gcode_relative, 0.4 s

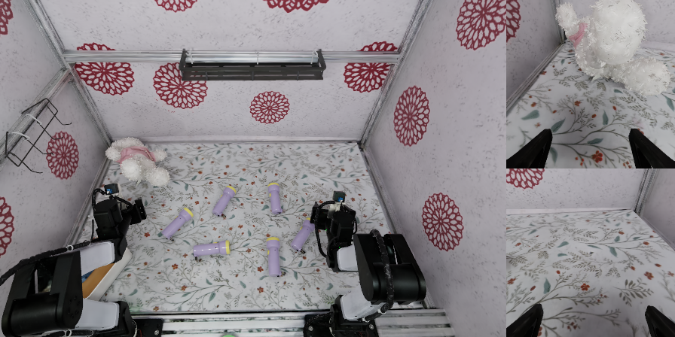R 360 -334 75, 93 -14 -34, -14 -99 1, 94. L 373 367 98, 88 18 -44, 22 -98 3, 81. Camera -139 -42 887, 64 -2 -77, -3 -100 1

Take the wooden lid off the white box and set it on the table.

T2 G91 G1 X-78.2 Y26.4 Z8.3 A-2.9 B21.7 C-2.6 S37.8
